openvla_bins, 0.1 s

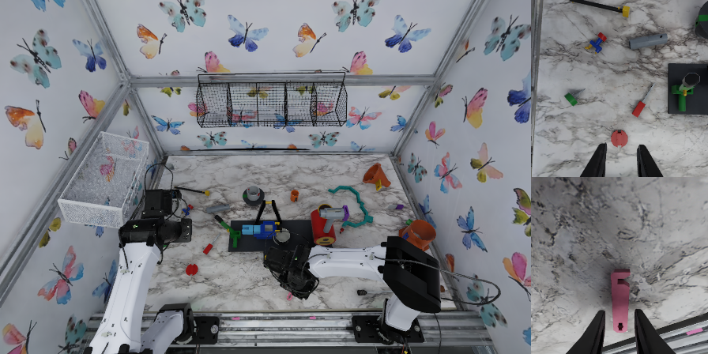R 92 366 810, -2 63 77, 85 42 -32, 31. L -256 163 759, 0 18 98, 100 -2 1, 29. Camera 881, 0 -63 -77

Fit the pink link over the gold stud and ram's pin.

129 128 129 128 128 128 87 128 128 128 128 128 128 81
